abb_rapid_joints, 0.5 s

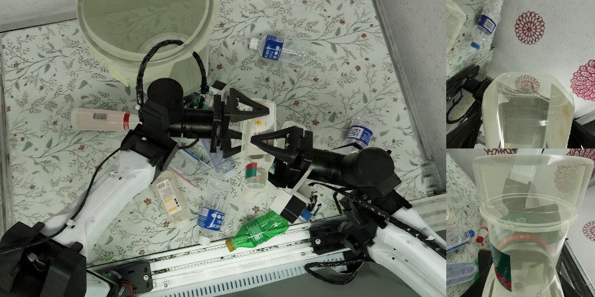R joints 23 52 19 33 -42 -63, 220 -82 259, 40 91 0, 39 -18 90, 59. L joints -38 108 66 28 64 -104, 271 -99 229, -23 -97 -11, 41 -20 89, 87. Camera 149 -9 771, 17 -3 -98, -20 -98 0
T_ROB_R: MoveAbsJ [23.4,52.2,19.1,32.5,-42.3,-63.1], vmax, fine, tool0;
T_ROB_R: g_MoveTo 58.8;
T_ROB_L: MoveAbsJ [-37.9,108.2,65.5,27.9,64.2,-103.6], vmax, fine, tool0;
T_ROB_L: g_MoveTo 86.7;

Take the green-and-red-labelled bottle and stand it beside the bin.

T_ROB_R: MoveAbsJ [20.3,59.5,21.2,37.1,-43.4,-58.2], vmax, fine, tool0;
T_ROB_R: g_MoveTo 47.9;
T_ROB_L: MoveAbsJ [-31.2,96.8,57.1,24.2,69.7,-98.2], vmax, fine, tool0;
T_ROB_L: g_MoveTo 87.4;
